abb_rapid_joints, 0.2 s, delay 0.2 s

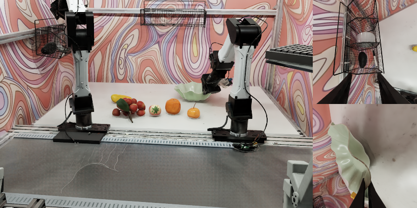R joints 13 91 43 -1 -10 79, 376 -190 67, 60 31 -74, -66 -33 -67, 7. L joints 30 74 113 -80 -4 45, 244 453 415, 61 43 -67, -3 -82 -56, 56. Camera -1072 -108 503, 94 10 -33, 11 -99 0
T_ROB_R: MoveAbsJ [13.2,90.8,43.2,-0.6,-9.5,79.1], vmax, fine, tool0;
T_ROB_R: g_MoveTo 7.0;
T_ROB_L: MoveAbsJ [29.9,74.0,112.6,-79.9,-4.0,45.3], vmax, fine, tool0;
T_ROB_L: g_MoveTo 56.4;

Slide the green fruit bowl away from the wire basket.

T_ROB_R: MoveAbsJ [11.7,90.0,39.9,4.3,-9.8,80.2], vmax, fine, tool0;
T_ROB_R: g_MoveTo 0.0;
T_ROB_L: g_MoveTo 57.6;
